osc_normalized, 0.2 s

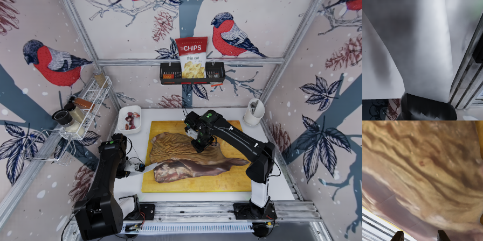R 255 -36 190, 2 2 -100, 65 -76 0, 30. L 148 376 133, -10 25 -96, -99 -9 8, 25. Camera -126 62 876, 65 0 -76, -1 -100 -1

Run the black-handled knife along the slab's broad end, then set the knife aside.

[-0.005, -0.079, -0.004, -0.021, -0.009, -0.358, 0.03, 0.098, -0.003, -0.072, -0.029, -0.035, 0.389, 1.00]
